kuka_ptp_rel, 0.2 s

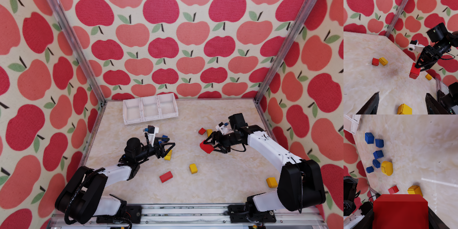R joints 11 83 57 -43 -41 33, 281 -135 143, 14 69 -71, -18 -68 -71, 63. L joints -23 78 21 52 40 -29, 282 67 183, 45 -89 -8, -73 -41 54, 64. Camera -126 43 883, 64 2 -77, 0 -100 -2

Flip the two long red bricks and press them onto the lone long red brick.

R: PTP_REL {A1 3.13, A2 3.47, A3 -1.24, A4 15.70, A5 -7.78, A6 18.46}
R: GRIP(51.0)
L: PTP_REL {A1 -0.90, A2 0.06, A3 0.18, A4 -0.21, A5 -1.06, A6 0.16}
L: GRIP(64.5)
